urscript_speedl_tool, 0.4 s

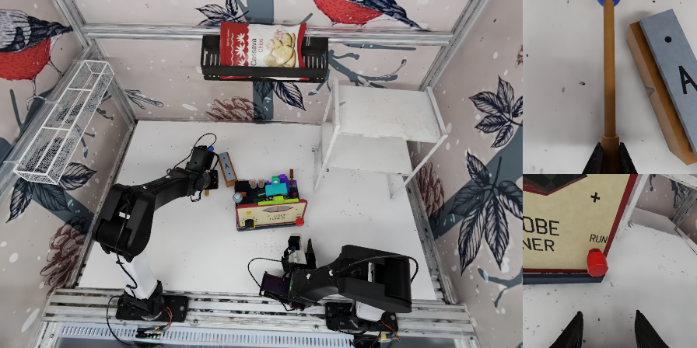R 131 879 302, 22 29 93, 95 -29 -13, 44. L -196 885 545, 1 84 54, 100 -2 1, 14. Camera 932, 0 84 54, 100 0 0

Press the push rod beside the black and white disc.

speedl(in_tool([0.000, 0.000, 0.000, 0.00, 0.00, 0.00]), a=5) # right
rq_move(133) # right
speedl(in_tool([-0.001, -0.001, 0.002, 0.00, 0.00, -0.01]), a=5) # left
rq_move(255) # left
